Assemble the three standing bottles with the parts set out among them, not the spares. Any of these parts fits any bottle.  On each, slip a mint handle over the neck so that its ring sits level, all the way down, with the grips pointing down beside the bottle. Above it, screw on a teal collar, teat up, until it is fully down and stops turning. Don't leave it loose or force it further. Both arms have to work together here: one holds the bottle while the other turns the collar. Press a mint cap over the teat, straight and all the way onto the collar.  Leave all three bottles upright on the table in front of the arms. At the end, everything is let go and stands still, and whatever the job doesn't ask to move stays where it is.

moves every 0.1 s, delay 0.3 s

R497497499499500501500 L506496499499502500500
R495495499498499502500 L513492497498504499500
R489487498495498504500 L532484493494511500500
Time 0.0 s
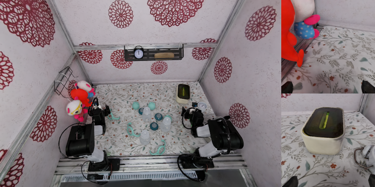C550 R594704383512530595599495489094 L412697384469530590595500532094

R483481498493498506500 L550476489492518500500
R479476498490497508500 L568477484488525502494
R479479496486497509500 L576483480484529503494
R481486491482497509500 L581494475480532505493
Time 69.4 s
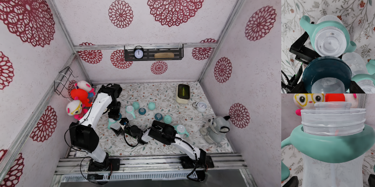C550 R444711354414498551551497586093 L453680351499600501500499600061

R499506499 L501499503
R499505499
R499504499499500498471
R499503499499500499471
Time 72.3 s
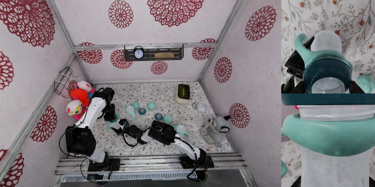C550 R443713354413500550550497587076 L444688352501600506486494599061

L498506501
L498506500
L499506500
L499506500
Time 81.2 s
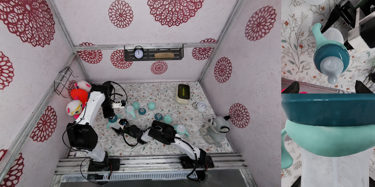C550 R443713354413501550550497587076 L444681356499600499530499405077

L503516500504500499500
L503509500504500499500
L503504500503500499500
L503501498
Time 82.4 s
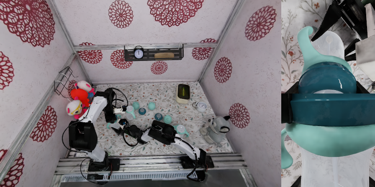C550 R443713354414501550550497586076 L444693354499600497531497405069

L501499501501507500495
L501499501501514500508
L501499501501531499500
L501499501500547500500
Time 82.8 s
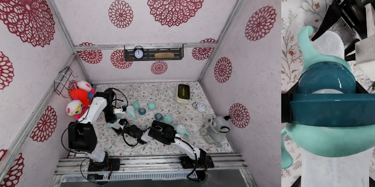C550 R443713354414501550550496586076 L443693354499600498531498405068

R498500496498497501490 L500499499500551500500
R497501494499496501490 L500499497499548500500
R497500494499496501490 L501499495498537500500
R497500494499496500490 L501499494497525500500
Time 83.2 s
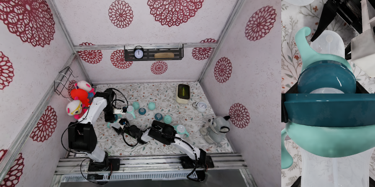C550 R444713356416500554554496584076 L444693356499600501503501400069

R497500495500496500490 L502500494497519499500
R497500495500496500490 L502499493497515499500
R498500496 L503499493496512498500
R499500497 L504500492496510498500
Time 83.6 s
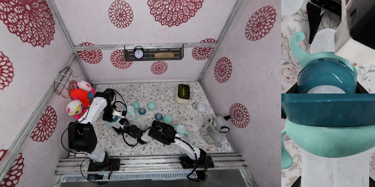C550 R444713356415501553553497585076 L443693356497600502487501401069

R499500497 L505500492496508497500
R499500497 L505500492496506497500
R499500498 L505500493496504497500
L505500493496502497500
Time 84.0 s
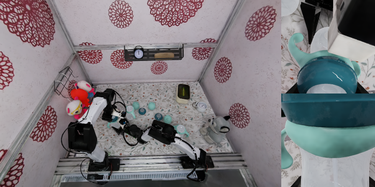C550 R444713356414501551551497586076 L443693356496600502479501402068

L505500493497501497500
L505500493497500497500
L505500493497500497500
L505500494497500497500
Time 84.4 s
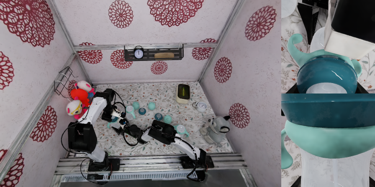C550 R444713355414500551551497586076 L443693356496600502476501403068

L505500495497500497500
L505500495498499497500
L505500497498499497500
R501501503 L505500498499498498500
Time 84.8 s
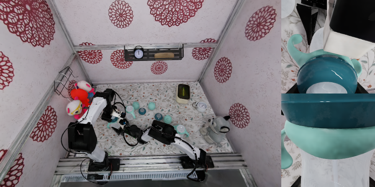C550 R443713354413500550550497587076 L443693355496600500475499403068

R501501503 L504500499
R502501504 L503501500
R502501505 L503501501
R502501505500503499490 L502501502
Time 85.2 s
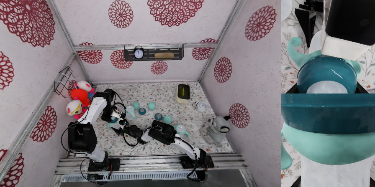C550 R443712354413500549549497587076 L443692354497600499475498403068

R502501505500503499490 L502501502
R502501505500503499490 L502501502
R502501505500503499490 L502501502
R502501505500503499490 L502501502
R502501505500503499490 L502501502
R502501505500503499490 L502501502
R502501505500503499490 L502501502
R502501505500503499490 L501501503
R502501505500503499490 L499501504
R502501505500504499490 L497501505
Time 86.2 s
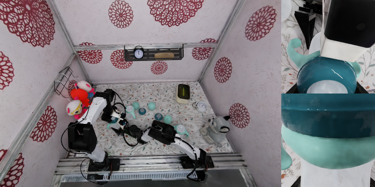C550 R443712354412500548548497587076 L444692354498600498475498403068

R502501505500504499490 L495501506
R502501505500503499490 L494501506
R502501505500504499490 L494500507
R502501505500504499490 L494501507
R502501505500504499490 L494501507
R503501506500504499490 L493500507501499501515
R502501506500504499490 L493500507501499501515
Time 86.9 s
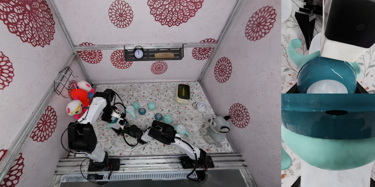C550 R443712354412500548548497588076 L444692354499600498475498403068

R503501506500504499490 L490497509503500504509
R503501505499503500490 L484494513505500508500
R503501505499503500490 L482480512505500509500
R503501505 L482467511504500510500
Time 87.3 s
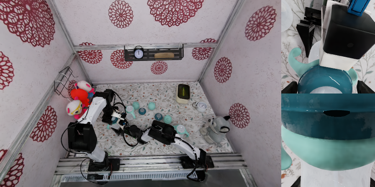C550 R443712353413500548548496587076 L447692352507600495475497403082

R503501505 L481463509504500510500
R503501505 L480467505502500510500
R503501505 L480483500500500511500
R503501504 L480495501499499511500
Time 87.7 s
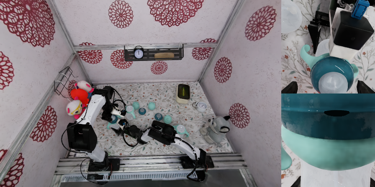C550 R443712354413500549549496587076 L448682355508600499475501403082

R502501503 L480502502500499511500
R501501502 L480503506502499511500
L480502508503499511500
L480502509503499511500
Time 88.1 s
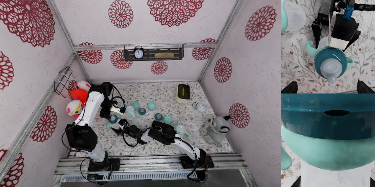C550 R443712354413500550550497587076 L448678353508600496475498403082

L481502509503499510500
L482501509503499509500
L485500508504500508500
L489499506503500506500
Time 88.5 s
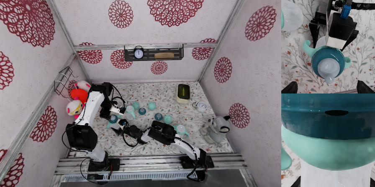C550 R443712354413500550550497587076 L446678353505600496475497403082

L493500504502501505500
L496500502
hold
hold
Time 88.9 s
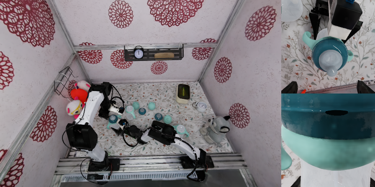C550 R443712354413500550550497587076 L443678355500600498476498403082

hold
L502500499
L502500499
L502500499
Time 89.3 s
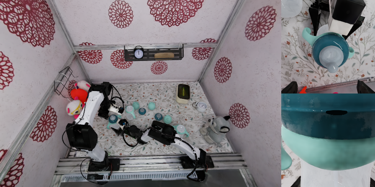C550 R443712354413500550550497587076 L442678355498600499475498403082

L502500499
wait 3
L511495497501500497500
R501500500499500498490 L520490495502500495500
R500500500498500496490 L543485497503501492500
R501499500497500495490 L562480499504502490500
R501499500497500495514 L574486509502502490500
R501499499498500496500 L576498519498500492500
R501497499499499498515 L573515529496496495500
R497478498502498505506 L570525533496493497500
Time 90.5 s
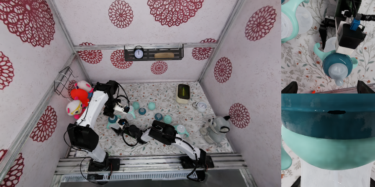C550 R443715354414509551551496586083 L463672358507600505468507406082

R496476496503497505500 L565531534498489499500
R495476495504497506500 L563534537500486500500
R497474494504497506500 L555543539502485501500
R499471492504497507500 L548551541502485503500
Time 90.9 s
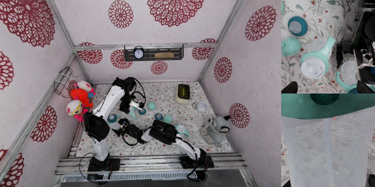C550 R445718355415513552552497585093 L486680369509600501470504405082

R505466489505497508500 L530556544504490504500
R509460486506497509500 L518556548506496504500
R513456483506497510500 L504544536505500504500
R514451482507496512500 L498530528504503502500
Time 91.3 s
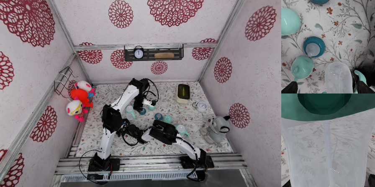C550 R447719354416515552552497585093 L501697381506600502478503402082

R515446480507496513500 L494513518503502501500
R515441479508496514500 L494504513503501501500
R513432479508496514500 L495502509
R510422481507497515500 L497503506
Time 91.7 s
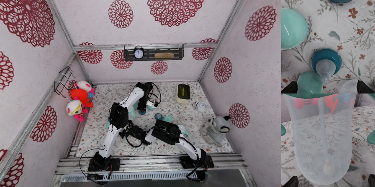C550 R454719351417519552553496585093 L502707386503600503476503403082

R513420475505505516500 L497504505
R519426468502512516500 L497504505
R534450476500526515500 L497504505
R548471491499539515500 L497504505
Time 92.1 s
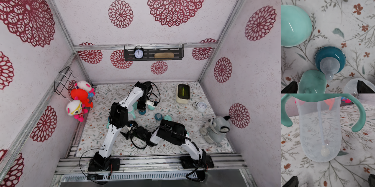C550 R463712348419521554554495584093 L501706387503600504476504403082

R545487525504547514500 L498503504
R537492549509549513500 L498502503
R517491558514541514500 L498500502
R504487557516532514500 L499500500
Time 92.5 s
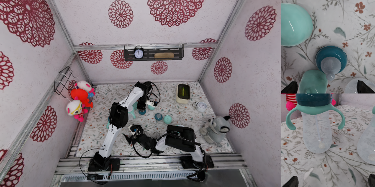C550 R477711343442521579580493560093 L501707388502600505476505403082

R495476542516521515500
R491470528514512514500
R493473512510505511500
R493475504508501510500
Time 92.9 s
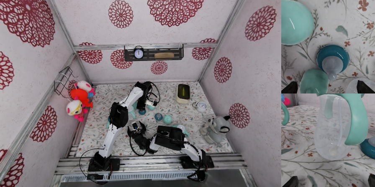C550 R481716359470511595594489531093 L501708389502600505476505403082

R493476500506499510500
R492477499505499511500
R491477499505498511500
R491478499505498512500
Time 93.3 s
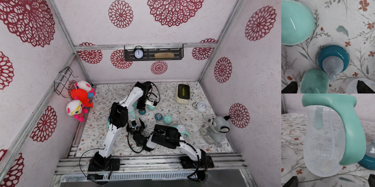C550 R481715363476506597596487525093 L501708389502600505476506403082

R491478499504498512500
R492481499504498511500
R494485498503498509500
R496489498502498506500 L501498500
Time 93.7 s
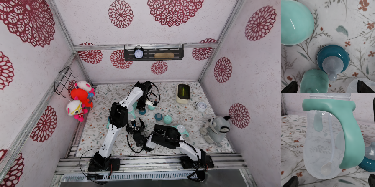C550 R480713363476504597596489524093 L501708389502600505476505403082

R497494499501498504500 L500498500
R498497499 L501498500
L501498500
L501498500
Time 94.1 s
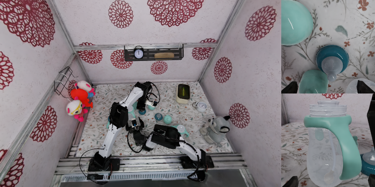C550 R479710363476500597597495524093 L500708389502600505476505403082

L500498500
L501498500
L501498500
L500505501
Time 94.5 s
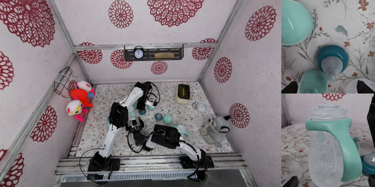C550 R479709363475500597597496525093 L500708389502600505476505403082

L499512501499500500500
L497527502498500501500
L496540502497500502500
L496546501497500502500
L496547501497500501500
L496540500497500501500
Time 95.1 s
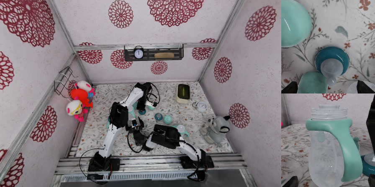C550 R479709363475500597597496525093 L500712388501600503476504403082

L496531500497500501500
L497520500
L496516499
L496514498
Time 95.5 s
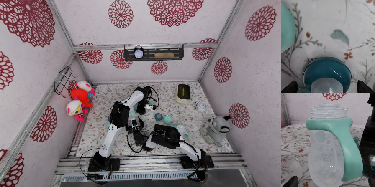C550 R479710363475500597597496525093 L499722387500600501476501403082

L496513498497500501500
L496511498497500501474
L496511498497500501474
L497510498498500501486
